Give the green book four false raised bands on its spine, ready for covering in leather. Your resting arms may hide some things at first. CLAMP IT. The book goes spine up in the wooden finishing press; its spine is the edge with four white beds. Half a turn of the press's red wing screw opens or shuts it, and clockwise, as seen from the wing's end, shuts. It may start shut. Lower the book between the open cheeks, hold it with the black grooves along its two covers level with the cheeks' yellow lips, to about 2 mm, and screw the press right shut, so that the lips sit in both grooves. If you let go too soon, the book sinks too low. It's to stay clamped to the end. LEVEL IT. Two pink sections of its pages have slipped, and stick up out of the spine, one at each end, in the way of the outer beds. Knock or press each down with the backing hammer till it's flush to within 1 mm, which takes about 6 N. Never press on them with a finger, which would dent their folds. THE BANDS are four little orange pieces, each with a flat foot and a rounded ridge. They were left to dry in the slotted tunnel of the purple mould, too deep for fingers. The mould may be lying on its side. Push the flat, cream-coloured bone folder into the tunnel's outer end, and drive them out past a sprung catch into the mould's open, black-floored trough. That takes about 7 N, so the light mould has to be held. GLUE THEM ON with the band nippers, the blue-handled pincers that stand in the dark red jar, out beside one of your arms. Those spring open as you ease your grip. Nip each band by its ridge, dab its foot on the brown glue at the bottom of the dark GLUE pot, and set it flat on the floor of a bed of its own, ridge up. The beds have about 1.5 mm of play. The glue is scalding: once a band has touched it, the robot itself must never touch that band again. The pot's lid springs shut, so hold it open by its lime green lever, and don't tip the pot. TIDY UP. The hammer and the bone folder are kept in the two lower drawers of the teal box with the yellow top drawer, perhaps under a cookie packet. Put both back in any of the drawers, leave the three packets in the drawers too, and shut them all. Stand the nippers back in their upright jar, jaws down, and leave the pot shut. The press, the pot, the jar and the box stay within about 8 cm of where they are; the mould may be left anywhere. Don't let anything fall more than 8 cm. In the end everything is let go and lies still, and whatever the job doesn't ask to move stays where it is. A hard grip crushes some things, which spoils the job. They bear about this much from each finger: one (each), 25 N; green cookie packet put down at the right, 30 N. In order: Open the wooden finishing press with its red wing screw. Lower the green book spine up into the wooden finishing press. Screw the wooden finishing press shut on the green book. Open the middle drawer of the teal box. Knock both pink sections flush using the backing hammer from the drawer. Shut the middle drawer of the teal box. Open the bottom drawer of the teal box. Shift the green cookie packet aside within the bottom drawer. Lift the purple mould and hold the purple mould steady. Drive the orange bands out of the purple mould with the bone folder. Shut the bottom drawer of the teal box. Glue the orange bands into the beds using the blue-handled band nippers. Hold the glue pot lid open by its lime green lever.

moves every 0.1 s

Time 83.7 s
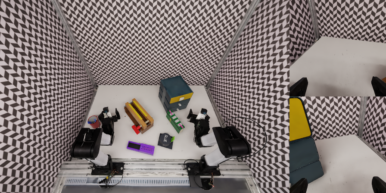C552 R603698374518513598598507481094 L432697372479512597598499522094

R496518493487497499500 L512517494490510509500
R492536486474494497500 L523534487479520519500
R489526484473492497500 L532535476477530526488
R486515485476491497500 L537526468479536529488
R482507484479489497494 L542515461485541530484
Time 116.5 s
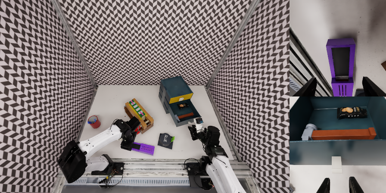C552 R584704346467549581594508533030 L477709314508600498528500596067

R505455489518500505500
R507455493517502503500
R508459496513503501500
R507475497500504499500
R506488498490505497500
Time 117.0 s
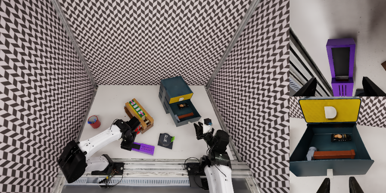C552 R589687344473533590596502528030 L477709314508600498528500596067

R501500500477503494500
R497509501467501492500
R496508502461500490500
R497504502460499488500
R495496508466498488506
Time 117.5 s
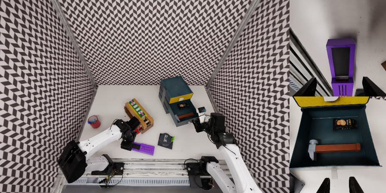C552 R585686350475569568596506529031 L477709314508600498528500596067

R493490514471497489506
R494491513479498492500
R496489510487498494500
R500495500492499497500
R501499494495499498500
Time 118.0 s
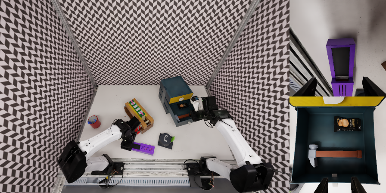C552 R582683358480584551595505530035 L477709314508600498528500596067

R501501491496500499500
R501500492
R500499494
R500498495
R500497497
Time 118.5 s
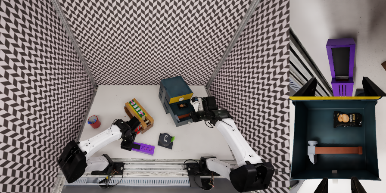C552 R583684356481586548595505530035 L477709314508600498528500596067

R500497498
R499498499
hold
R499498500
hold
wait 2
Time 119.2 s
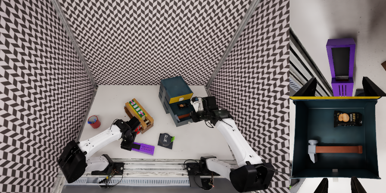C552 R583684356481586548595505530035 L477709314508600498528500596067

hold
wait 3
R497500500502487496500
R494501500503475491500
R491502502503465487500
R491503504503460485500
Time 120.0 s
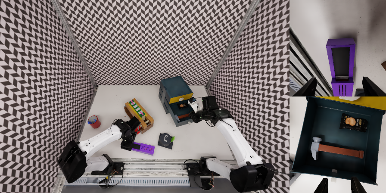C552 R581682356478585547587496549035 L477709314508600498528500596067

R490507506501457483500
R491510505500455482500
R491510505500455482500
R490510504500454482500
R489510503500453483500
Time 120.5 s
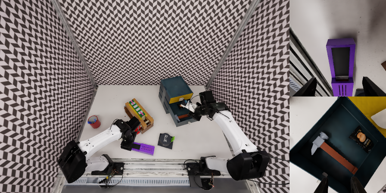C552 R576682361475589537548478585035 L477709314508600498528500596067

R489511502499453483500
R490511502498454483500
R490511503498455483500
R490510503497460485500
R490511503497465487500
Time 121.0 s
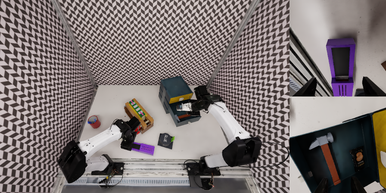C552 R570682365476593528495471595035 L477709314508600498528500596067

R493515501495475490500
R496519500492482492500
R500525497489489494500
R502529496488494495500
R503525494490497496500
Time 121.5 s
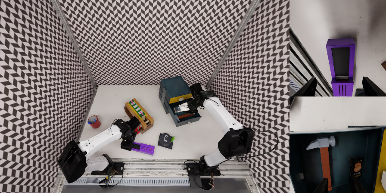C552 R567687367478596519476476594035 L477709314508600498528500596067

R503518493492498497500
R503514493493498498500
R502513493494499498500
R502513493494499498500
R502513493494499498500
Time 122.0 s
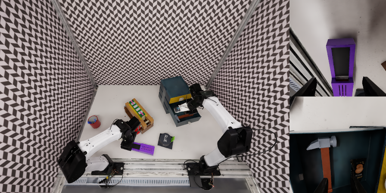C552 R567688367479596518475477594035 L477709314508600498528500596067

R502512493494499498500
R502509494495500499500
R502506495497500499500
R501503496
R501502498
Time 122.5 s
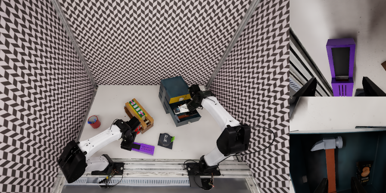C552 R568691366480597513474482595035 L477709314508600498528500596067

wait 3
R501506499497500500500
R502513497495500499500
R503524496491500498500
R503531496488500498500
R503535498487500498500
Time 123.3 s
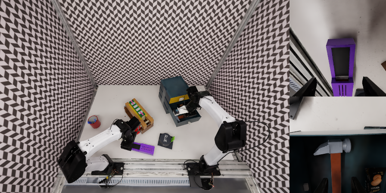C552 R568698365482598504473491596035 L477709314508600498528500596067

R502535499487501498500
R502529499489501498500
R502522499492501499500
R502512499496501500500
R502504500
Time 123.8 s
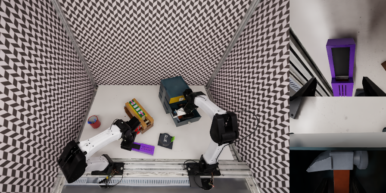C552 R568709363484598492473503596035 L477709314508600498528500596067

R501502501
hold
hold
R501501502
R500501501500500500474
R500501501499500500474
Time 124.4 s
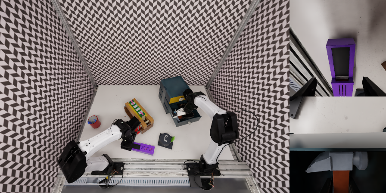C552 R568709364484598492473503596020 L477709314508600498528500596067

R500501501499500500486
R500501500499500500492
R500501500499500500492
R500501500499500500492
hold
hold
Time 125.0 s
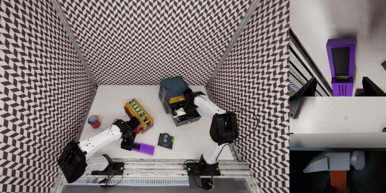C552 R568709364484598492473504596018 L477709314508600498528500596067

R501495500501500500490
R500490500503500501490
R500481501506500501490
R500473501510500502490
R500462502514500503490
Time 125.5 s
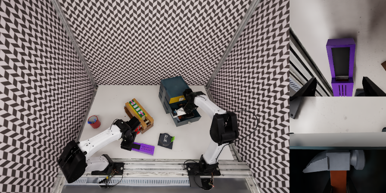C552 R568707364484598493473502596018 L477709314508600498528500596067

R500451503518500503490
R500446502520500504490
R499446502521500504490
R499454501518500503490
R499462501515500503490
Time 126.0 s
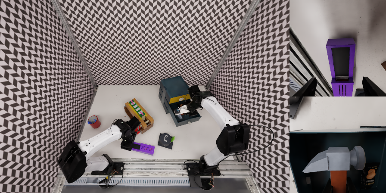C552 R569692364481597511473484595018 L477709314508600498528500596067

R499473501511500502490
R499480502509500502490
R499483502508500501490
R499483501507500501490
R499483501507500501490
R499483501507500501490
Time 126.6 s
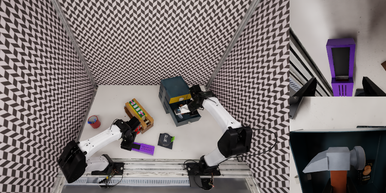C552 R569689364480597514473480594018 L477709314508600498528500596067

R499485501507500501490
R500490502505500501490
R500497503
R500502503
R499503502
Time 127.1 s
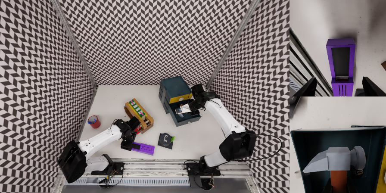C552 R568685364479596520474475593018 L477709314508600498528500596067

R499503501
R500503501
R500503500
R500503500
R500503500
R500503500
R500503500
R500503499
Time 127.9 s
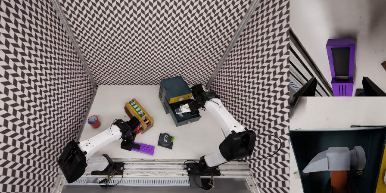C552 R568686365479596520474475593018 L477709314508600498528500596067

R500502499
hold
hold
hold
R495494497496511507490
R491488493491523513490
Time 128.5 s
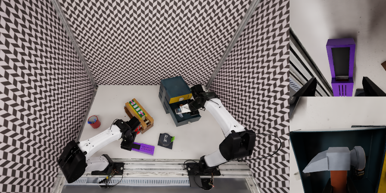C552 R568686364478596519477476594018 L477709314508600498528500596067

R488473497491534520490
R487459501492541524490
R481447509494545528490
R475442513495547532490
R456449516492543535490
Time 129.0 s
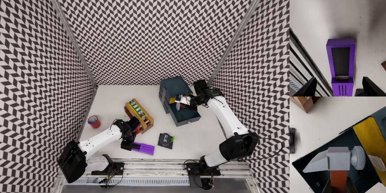C552 R564673368464589526530485594018 L477709314508600498528500596067

R439458518489538538490
R417473522485530540490
R406486527481526540490
R403494530479524540490
R402493531479523540490
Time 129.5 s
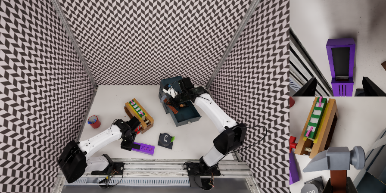C552 R534673374439576523559524577018 L477709314508600498528500596067

R403490528478523540490
R404490524476523540490
R406493519470522537490
R408495515465521535490
R415489516464519533490
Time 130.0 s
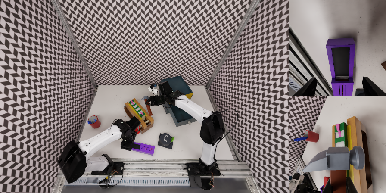C552 R500683378420559515559570541018 L477709314508600498528500596067

R419479518465517531490
R428468520473514529490
R435463520480510527490
R451470515488506522490
R463477511494503517490
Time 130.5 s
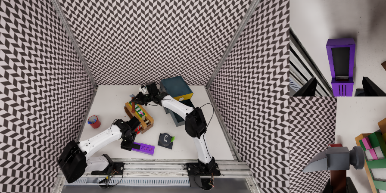C552 R476684383410542512543590505018 L477709314508600498528500596067

R477489507499502512490
R485496505502501509490
R490502502502500507490
R493511500501499504490
R493506500501499504490
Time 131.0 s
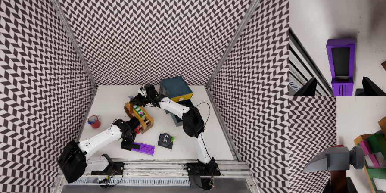C552 R473689383409540511540592499018 L477709314508600498528500596067

R493499501503499504490
R493492502504499505490
R493488502504499505490
R493488502504499505490
R493489501504499504490
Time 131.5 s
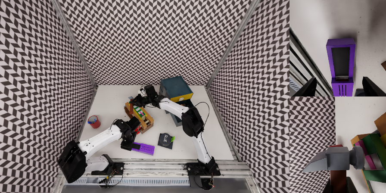C552 R473690383409539511539592499018 L477709314508600498528500596067

R494490501504499504490
R495493501503499503490
R496495500
R498498500
hold
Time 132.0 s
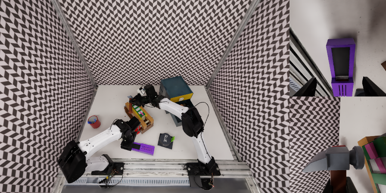C552 R471688383407536511536593502018 L477709314508600498528500596067

hold
hold
hold
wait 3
R501502500498499501490
R502505500497496503490
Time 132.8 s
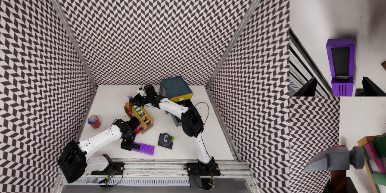C552 R471688383407535510536593502018 L477709314508600498528500596067

R502510500497497503490
R503514501498498502490
R505521499496500498490
R509530498493501495490
R511540496489502492490
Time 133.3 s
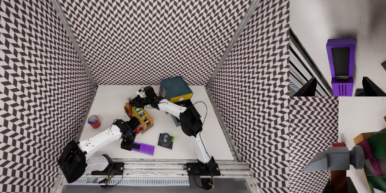C552 R470692382406535507535594500018 L477709314508600498528500596067

R514548494487503490490
R517558493484504487490
R519570490480504484490
R522578488477505481490
R525587486475506479490
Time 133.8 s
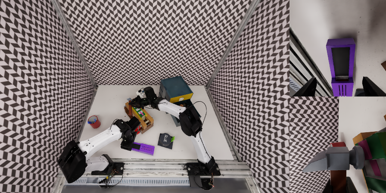C552 R470693381406534506534594501018 L477709314508600498528500596067

R527590485474506478490
R529593483473506477490
R528592482472506476490
R528591482472506476490
R528591482472506476490
R528591482473506476490
R528591482472506476490
R528591482472506476490
R526582485476506479490
R523572487479505482490
R517552492485504487490
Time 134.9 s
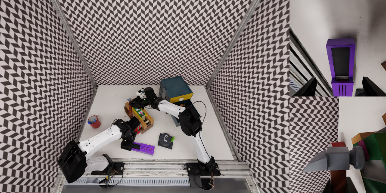C552 R470694381406533505533594501018 L477709314508600498528500596067

R512531496491503492490
R510518498494502494490
R509507501496502495490
R508496502496503496490
R507485503497503497490
R505462509502506502490
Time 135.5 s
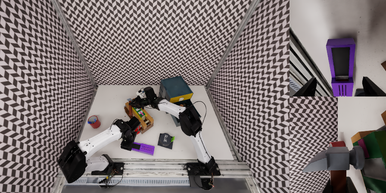C552 R470693381406534505534594499018 L477709314508600498528500596067

R503440516508509507490
R512442504509513508490
R522446491508515509490
R533455474506518509490
R534461467506519510490
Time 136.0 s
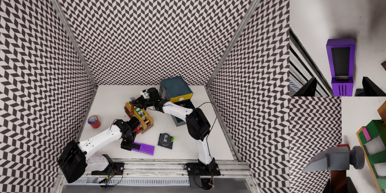C552 R477686377407531518531595496018 L477709314508600498528500596067

R535470459505518509490
R536476454505517508490
R532480457505513508490
R527481462506510508490
R518491481505507506490
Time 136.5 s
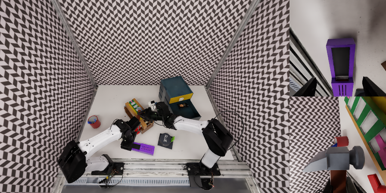C552 R488686356408528528527596492018 L477709314508600498528500596067

R513503493503506503490
R508501503503505502490
R506497504503505501490
R504494504503504501490
R504495503502504501490
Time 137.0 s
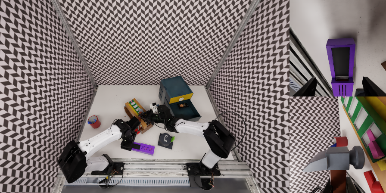C552 R490688355409527531526596492018 L477709314508600498528500596067

R504495503502503501490
R504495502502503501490
R504495502502502501490
R504495501
R502494500
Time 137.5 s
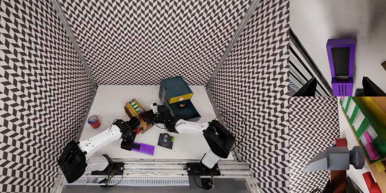C552 R491689355409527533526596492018 L477709314508600498528500596067

R502493500
R501494500
R501496500
hold
hold
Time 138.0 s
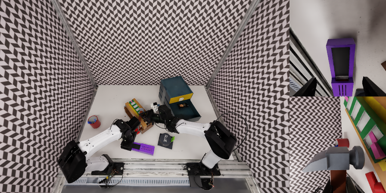C552 R491686355409525533525597493018 L477709314508600498528500596067

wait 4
R501506499
R501511499
R501515499
R500517500
R501526498497500497490
R503536497493500494490
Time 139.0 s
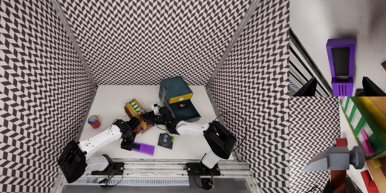C552 R492690354409526533525597493018 L477709314508600498528500596067

R506547495489501490490
R508555493486501488490
R511563489483501485490
R515575487480502482490
R518585483477502479490
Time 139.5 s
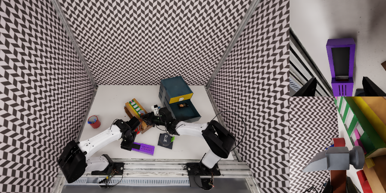C552 R493693354410527533526596492018 L477709314508600498528500596067

R523595479473502476490
R525598477472502475490
R527601475471503474490
R527600475471503474490
R527600476470503473490
